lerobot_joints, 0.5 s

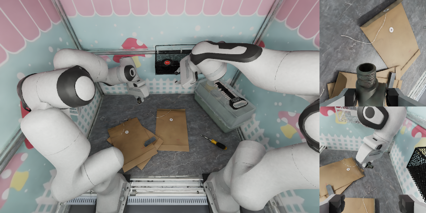R joints 61 -18 -40 -133 42 136 -51, 480 -62 403, 12 71 -69, 99 -6 12, 65. L joints 32 17 -43 -120 -7 113 79, 489 175 208, -37 -23 -90, -58 -69 42, 34. Camera -127 37 887, 63 0 -78, 0 -100 -1
{"right_j1.pos": 61.3, "right_j2.pos": -17.7, "right_j3.pos": -40.4, "right_j4.pos": -132.8, "right_j5.pos": 42.2, "right_j6.pos": 136.4, "right_j7.pos": -51.2, "right_grip.pos": 83, "left_j1.pos": 31.7, "left_j2.pos": 17.0, "left_j3.pos": -43.3, "left_j4.pos": -119.6, "left_j5.pos": -6.7, "left_j6.pos": 112.8, "left_j7.pos": 78.6, "left_grip.pos": 43}

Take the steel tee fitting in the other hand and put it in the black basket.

{"right_j1.pos": 70.0, "right_j2.pos": -16.2, "right_j3.pos": -51.6, "right_j4.pos": -135.6, "right_j5.pos": 66.2, "right_j6.pos": 128.3, "right_j7.pos": -70.6, "right_grip.pos": 96, "left_j1.pos": 32.3, "left_j2.pos": 14.5, "left_j3.pos": -44.7, "left_j4.pos": -116.9, "left_j5.pos": -24.7, "left_j6.pos": 105.1, "left_j7.pos": 75.0, "left_grip.pos": 0}
